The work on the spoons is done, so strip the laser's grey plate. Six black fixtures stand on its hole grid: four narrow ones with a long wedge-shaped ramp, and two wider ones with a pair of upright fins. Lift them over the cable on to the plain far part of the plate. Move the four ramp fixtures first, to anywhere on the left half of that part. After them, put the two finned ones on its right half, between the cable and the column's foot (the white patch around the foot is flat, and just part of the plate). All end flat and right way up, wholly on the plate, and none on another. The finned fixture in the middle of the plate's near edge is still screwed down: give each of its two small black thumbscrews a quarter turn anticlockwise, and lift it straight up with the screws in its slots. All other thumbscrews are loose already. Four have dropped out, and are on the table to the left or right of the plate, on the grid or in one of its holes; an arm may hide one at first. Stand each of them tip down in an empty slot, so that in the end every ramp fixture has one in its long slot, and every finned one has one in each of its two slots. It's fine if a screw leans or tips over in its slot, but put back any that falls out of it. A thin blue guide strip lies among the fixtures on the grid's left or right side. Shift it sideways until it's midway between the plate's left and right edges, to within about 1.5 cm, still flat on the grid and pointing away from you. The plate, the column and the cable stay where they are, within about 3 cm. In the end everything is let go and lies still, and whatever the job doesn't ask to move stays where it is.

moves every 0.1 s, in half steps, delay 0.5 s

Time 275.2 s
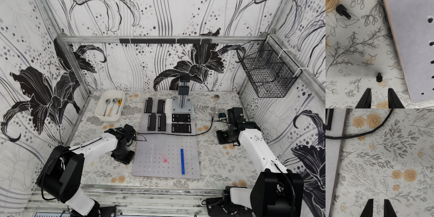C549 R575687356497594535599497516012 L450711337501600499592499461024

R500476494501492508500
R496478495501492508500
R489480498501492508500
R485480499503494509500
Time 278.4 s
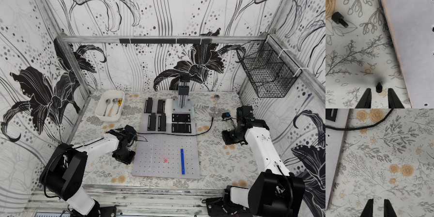C549 R577683354492594532597501523012 L450714339502600502592499461024

L494516489
L496516489
L497514491
L497510492
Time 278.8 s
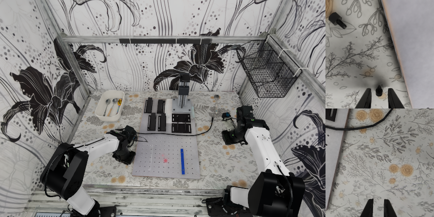C549 R577684354492594532597501523012 L450715339502600502592499461024

L499504498
hold
hold
hold
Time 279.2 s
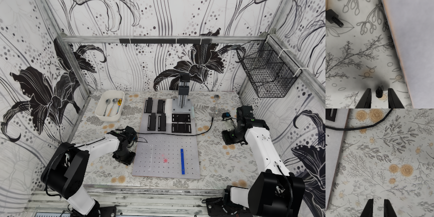C549 R577683354492594532597500523012 L450717338501600500592499460024

L499500498500498500495
L499500498500498500495
L499500498500498500494
L500500500500500500494
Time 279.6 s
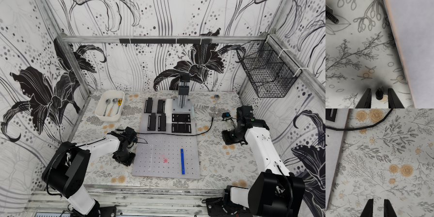C549 R577683354492594532597500523012 L450717337501600500591499459024

L500500500500500500494
L500498500500500500494
L501498502500500500495
L500500500500500500495
L500500500500500500495
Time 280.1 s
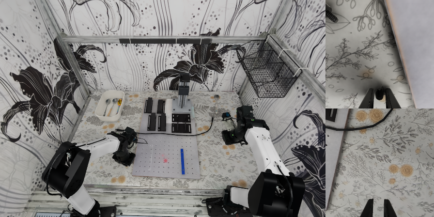C549 R577683354492594532597500523012 L450717337501600499591499459015

L500500500500500500495
L500500500500500500495
L501494502500500500507
L500488500
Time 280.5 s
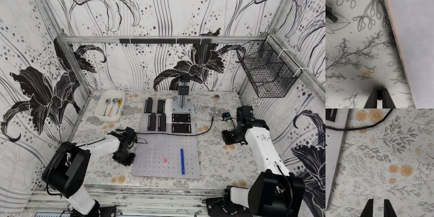C549 R577683354492594532597500523012 L450717337501600499591499459008

L500472500
L501456502
L508436504504498499500
L514420504506496498500
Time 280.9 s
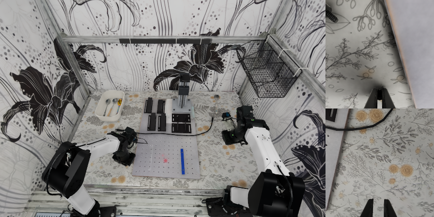C549 R577683354492594532597500523012 L450717337501600499591499459008

L531426498504486499500
L545438490502478499500
L564462484498466501500
L576476480498456501500
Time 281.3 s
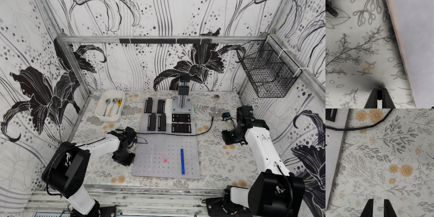C549 R577683354492594532597500523012 L449714337500600498591499459008

L560486485498458501500
L563494486498454501500
L568496489497450499500
L566496494499456498500
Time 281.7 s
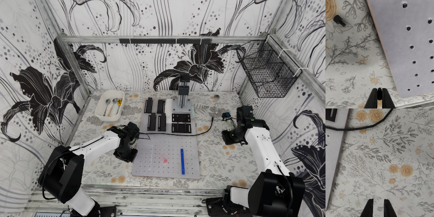C549 R577683354492594532597500523012 L456705337502600500593499464008

L573496491499454498500
L577496490500450500500
L569496492500456500500
L573496489500454500500
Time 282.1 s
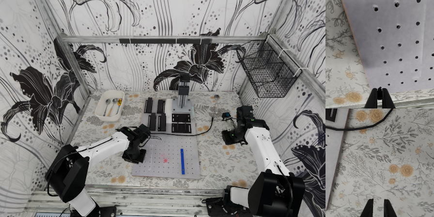C549 R577683354492594532597500523012 L467705334501600500598499482008

L572498487498450501500
L564496490498454501500
L570498488498454501500
L571498485498452501500
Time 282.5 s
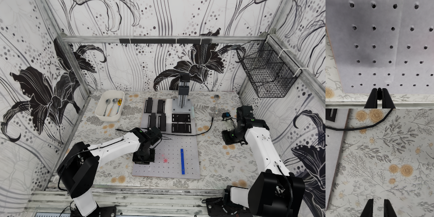C549 R577683354492594532597500522012 L480705332502600500600498499008

L564498488498456501500
L567500485498454501500
L568500482497452503500
L559500486497458503500
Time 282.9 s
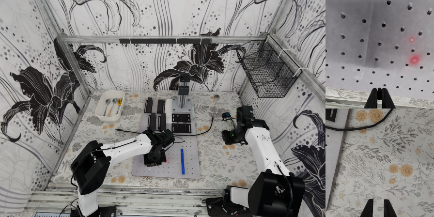C549 R577683354492594532597500522012 L491706331502600501598498519008

L554504485497460503500
L540506486497464503500
L535506490497468503500
L525512491498474505500
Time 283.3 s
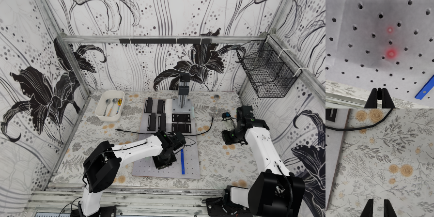C549 R577683354492594532597500522012 L504706330503600502593496537008

L518516490498480505500
L510514492498486505500
L502516495498490505500
L502514499499494503500
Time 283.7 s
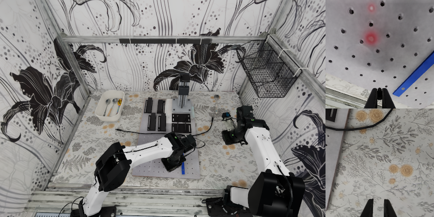C549 R577683354492594532597500522012 L513707328504600502586496551008

L502516499
L502514499
L499520498
L497524497
